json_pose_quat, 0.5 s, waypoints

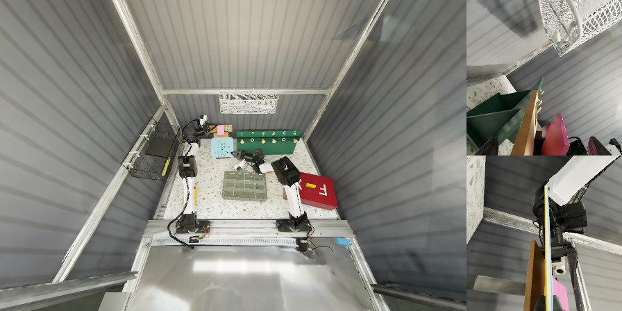R 434 60 173, 26 96 11, -36 -1 93, 4. L 610 177 267, 27 -95 14, -56 -3 83, 69. Camera -147 49 897, 61 1 -79, -1 -100 -2
{"right": {"position": [0.434, 0.060, 0.173], "rotation": [0.228, -0.030, 0.666, 0.710], "gripper": 0.004}, "left": {"position": [0.610, 0.177, 0.267], "rotation": [0.689, 0.647, -0.097, 0.312], "gripper": 0.069}}

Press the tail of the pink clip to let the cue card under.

{"right": {"position": [0.435, 0.059, 0.170], "rotation": [0.228, -0.026, 0.668, 0.708], "gripper": 0.000}, "left": {"position": [0.609, 0.175, 0.267], "rotation": [0.691, 0.648, -0.096, 0.306], "gripper": 0.057}}
